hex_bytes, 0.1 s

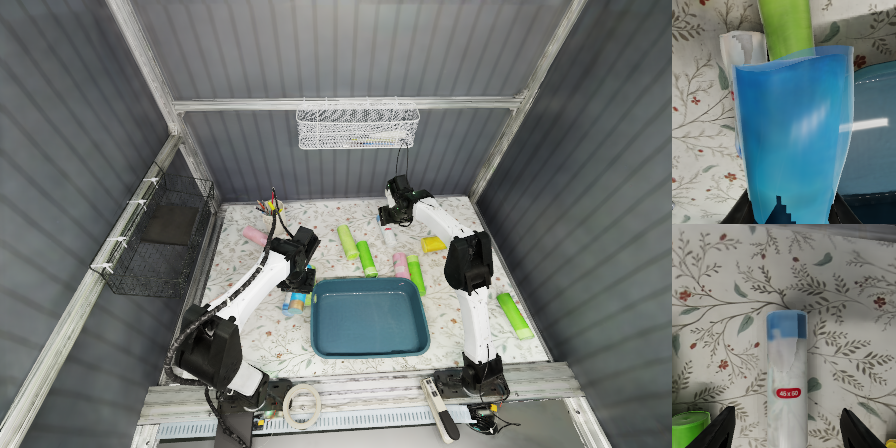R 212 798 684, -8 88 48, 98 0 18, 71. L -108 773 380, 2 99 12, 99 0 -12, 34. Camera 908, 0 77 63, 100 0 0

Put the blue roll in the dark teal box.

80080080080080080047D7729138147FC80A7CFFFF
